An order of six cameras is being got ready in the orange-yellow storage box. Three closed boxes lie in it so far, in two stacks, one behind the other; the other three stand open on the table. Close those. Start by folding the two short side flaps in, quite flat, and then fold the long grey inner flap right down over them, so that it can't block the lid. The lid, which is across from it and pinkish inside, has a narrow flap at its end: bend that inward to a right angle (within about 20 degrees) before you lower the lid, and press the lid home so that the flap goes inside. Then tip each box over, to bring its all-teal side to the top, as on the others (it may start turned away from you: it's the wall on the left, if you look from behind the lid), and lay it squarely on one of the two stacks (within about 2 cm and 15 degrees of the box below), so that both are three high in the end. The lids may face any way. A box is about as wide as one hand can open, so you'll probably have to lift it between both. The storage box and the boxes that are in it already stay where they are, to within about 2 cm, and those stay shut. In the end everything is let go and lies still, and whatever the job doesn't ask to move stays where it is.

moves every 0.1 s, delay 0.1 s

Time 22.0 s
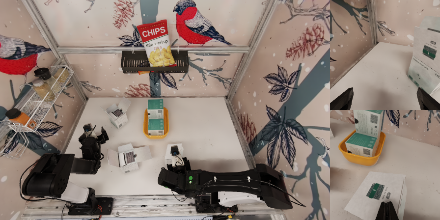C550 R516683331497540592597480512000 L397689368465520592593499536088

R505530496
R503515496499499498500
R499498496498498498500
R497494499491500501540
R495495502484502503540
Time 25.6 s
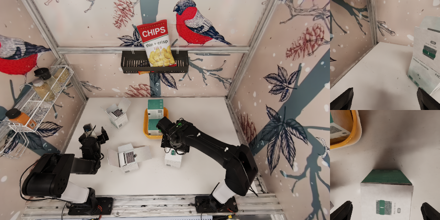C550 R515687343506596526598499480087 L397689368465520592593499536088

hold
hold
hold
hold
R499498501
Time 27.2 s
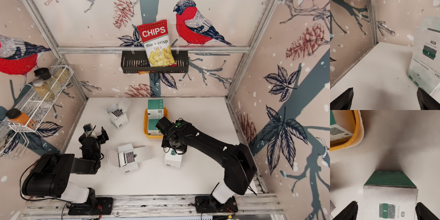C550 R514689344506596527598500480073 L397690368465520592593499536088

R502516499
R503508498499501499500
R505505496
R507495495498501498500
R508485494498501498500
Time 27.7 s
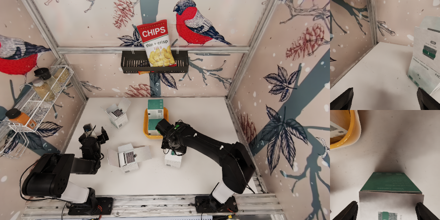C550 R514692344506596526598499479073 L397690368465520592593499536088

R508478496
R506474498
R505481499501500501515
R503489499501500501515
R503497498501500501509
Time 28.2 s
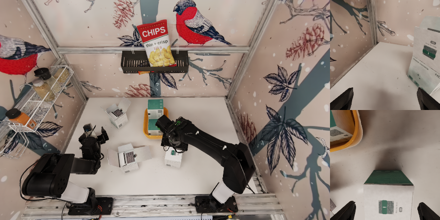C550 R515686344507597525598498479082 L397690368465520592593499536088

R503500498
R503503498
R503504498501500500500
R503503498
R503500498
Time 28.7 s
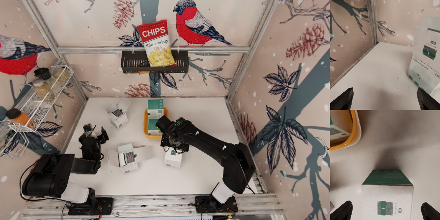C550 R515687344508597525598498479087 L397690368465520592593499536088

R503500498
R503500498
R503500498
R503499499
R502498500
R501498501
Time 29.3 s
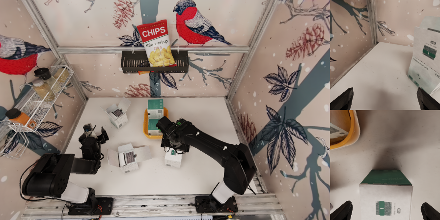C550 R515688343507597525598498479087 L397690368465520592593499536088

hold
hold
hold
R500509502500500500500
R498516503501500501500
R498518503
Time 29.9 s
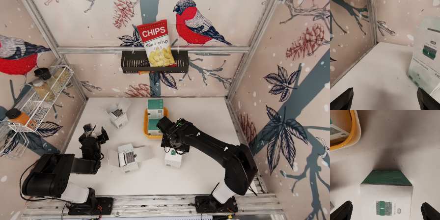C550 R515688343507596526598499479087 L397690368465520592593499536088

R498515503
R496511505
R497511504
R497514504
R497518504
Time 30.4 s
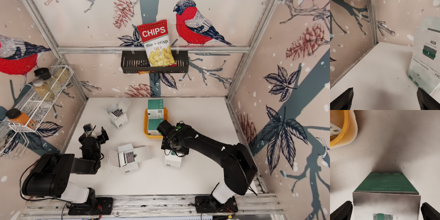C550 R515694343506596526598500479087 L397690368465520592593499536088

R498523503
R499528502
R499532499497500499500
R499533497495500498500
R501529495494500497500
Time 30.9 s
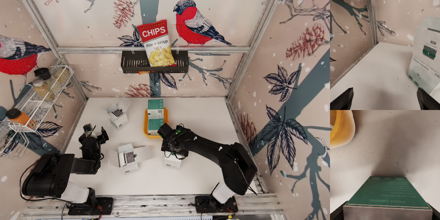C550 R515700344505596528598501479088 L397690368465520592593499536088

R502521494494500497500
R501512495496500498480
R501509496496500499480
R501509496496500499485
R501509495496500499488
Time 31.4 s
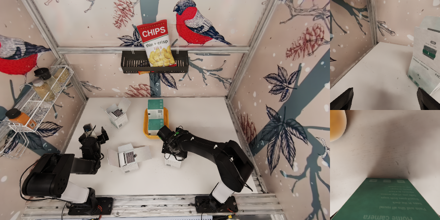C550 R516705344507596527598499479081 L397690368465520592593499536088

R501509495496500498488
R501509495496500499488
R502507496496500498490
R503506495496500498490
R503498496497500498490
R503490496497500498490
R500481499498500499490
R498472501500500500490
R496473504
R494478506503500503490
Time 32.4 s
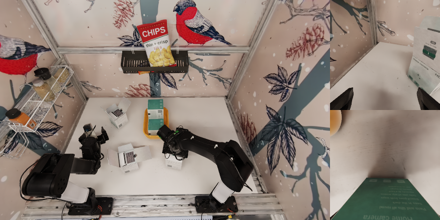C550 R516703342509597523598496479081 L397690368465520592593499536088

R496483505503500503490
R496484505503500503490
R495484505503500503490
R495484506504500503490
R495485506504500503490
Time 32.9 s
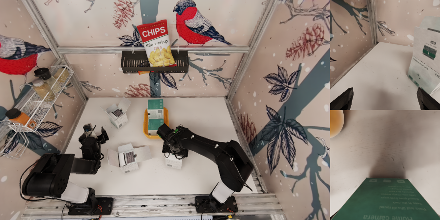C550 R516701342509597523598495479081 L397690368465520592593499536088

R496488504503500503490
R498491503
R499495502
hold
hold
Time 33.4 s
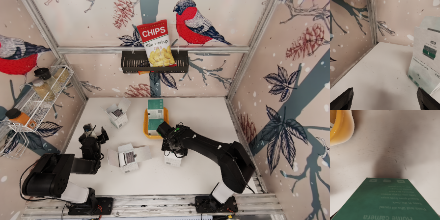C550 R515698343507597525598499479081 L397690368465520592593499536088

hold
R500485511509499499490
R499469521517498498490
R497455529525497498490
R495447532530496498490
R492447531531495498490
R490449531530495497490
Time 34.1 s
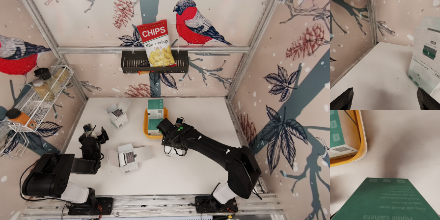C550 R515687349506591541598502480081 L397690368465520592593499536088

R487448533530496497490
R485445534531497498490
R482443534533497499490
R481440534534497500490
R478439534534498500490
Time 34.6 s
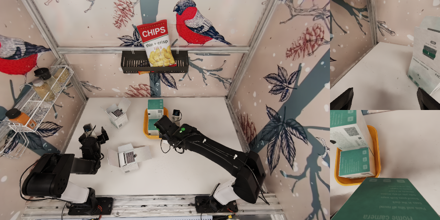C550 R511670359505572569599504488081 L397690368465520592593499536088

R476437534535499501490
R472437534535499502490
R470439535536499503490
R467446537535500503490
R465455539535500503490
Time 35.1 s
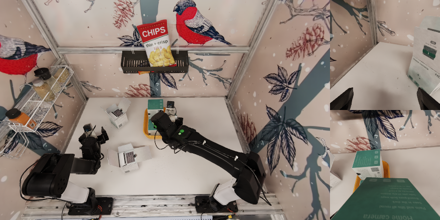C550 R504652369501544590600506496081 L397690368465520592593499536088

R465469540533499502490
R466478540531498502490
R472483542531499502490
R477483544532499503490
R485486545532499503490
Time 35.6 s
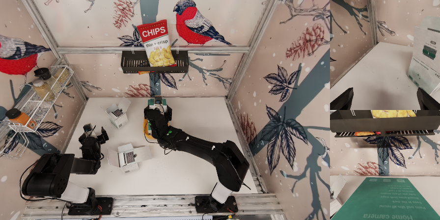C550 R491647383498515599600502502081 L397690368465520592593499536088

R488487543531498504490
R489484534528497504490
R491480527525496505490
R492475520522496505490
R493480516519496505490
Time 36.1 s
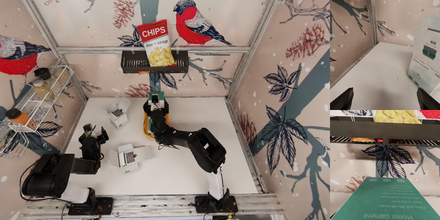C550 R489653400499493600600497500081 L397690368465520592593499536088

R494484513516497504490
R494489510514497503490
R494490507512497503490
R495490506512497503490
R495489506511497504490
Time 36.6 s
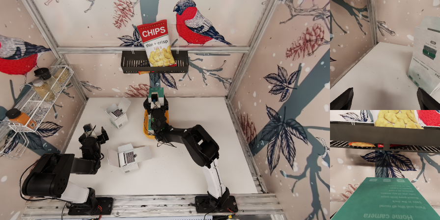C550 R488653406499484599600495500081 L397690368465520592593499536088

R495490506511497504490
R495491505510497504490
R495491503510497503490
R495491500509497504490
R495490499509496504490
